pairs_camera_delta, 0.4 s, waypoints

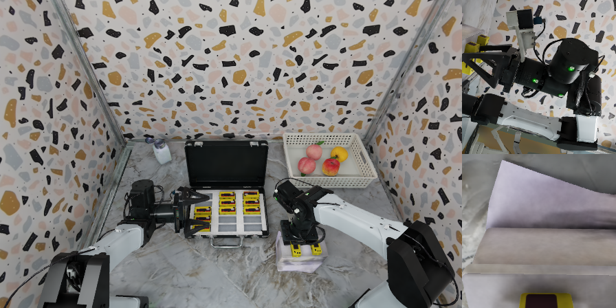R 199 281 816, 0 68 74, 100 -3 3, 47. L -76 170 757, 99 -2 12, 3 -89 -45, 94. Camera 873, 0 -67 -74

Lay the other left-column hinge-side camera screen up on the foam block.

R: position x=+1 y=-35 z=-54 rotation rx=+0.1 ry=+0.0 rz=+0.1 grip=+14 | L: rotation rx=-0.1 ry=+0.0 rz=+0.0 grip=+1
